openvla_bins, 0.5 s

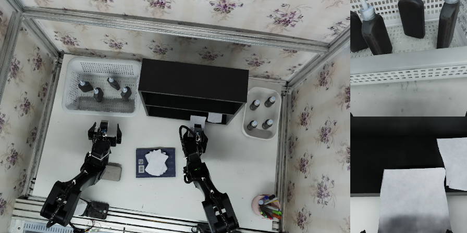R 92 74 1445, 9 -69 72, 99 12 -1, 65. L -310 42 1428, -1 -80 61, 99 8 12, 95. Camera 1481, 1 -23 -97

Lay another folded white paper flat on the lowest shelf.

134 115 137 127 132 133 172 128 128 128 128 128 128 254
